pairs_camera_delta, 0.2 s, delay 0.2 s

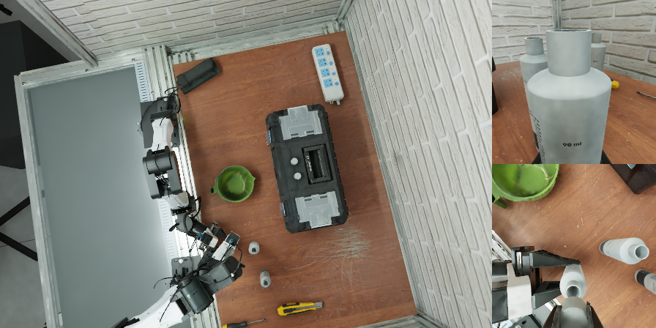R -65 275 1093, 23 -23 95, 86 50 -9, 20. L -61 286 1225, 89 46 -7, -46 88 -12, 34. Camera 1332, -1 -13 -99

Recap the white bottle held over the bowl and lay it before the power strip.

R: position x=-11 y=+9 z=+13 rotation rx=-0.3 ry=-1.6 rz=-0.8 grip=-20 | L: position x=-1 y=+0 z=+4 rotation rx=+0.9 ry=-0.1 rz=+0.8 grip=-34
